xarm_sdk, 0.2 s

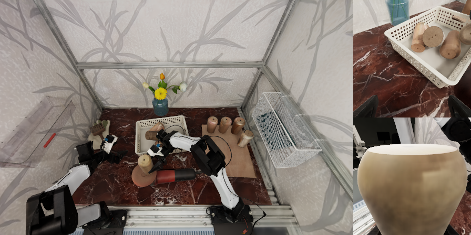R 201 101 152, -66 75 -6, 75 66 -2, 58. L 329 274 127, 69 -55 -48, -62 -79 1, 95. Camera -91 -45 878, 64 -1 -76, -4 -100 -1
right.set_servo_cartesian([200.9, 101.4, 152.3, -166.3, -86.3, 117.9])
right.set_gripper_position(524)
left.set_servo_cartesian([328.7, 273.6, 126.9, 178.7, -61.3, -37.1])
left.set_gripper_position(847)

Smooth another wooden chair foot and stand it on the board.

right.set_servo_cartesian([200.9, 101.4, 152.2, -166.5, -86.2, 118.1])
right.set_gripper_position(166)
left.set_servo_cartesian([328.7, 273.6, 126.8, 178.7, -61.2, -37.1])
left.set_gripper_position(850)
